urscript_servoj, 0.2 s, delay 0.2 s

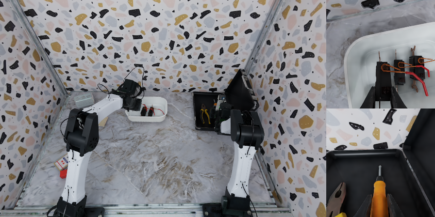R joints -8 130 64 46 1 1, 565 -382 50, 93 -14 -35, -15 -99 1, 20. L joints -22 130 107 -33 -5 -5, 541 107 92, 56 -14 -82, -24 -97 0, 23. Camera -145 -12 855, 66 -4 -75, -3 -100 3
servoj([-0.1338, 2.2616, 1.1090, 0.7949, 0.0231, 0.0130]) # right
rq_move(200) # right
servoj([-0.3858, 2.2752, 1.8723, -0.5708, -0.0803, -0.0932]) # left
rq_move(192) # left

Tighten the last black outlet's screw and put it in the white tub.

servoj([-0.1340, 2.2657, 1.1086, 0.8048, 0.0218, 0.0129]) # right
rq_move(255) # right
servoj([-0.3816, 2.3331, 1.8779, -0.5472, -0.0757, -0.0793]) # left
rq_move(255) # left
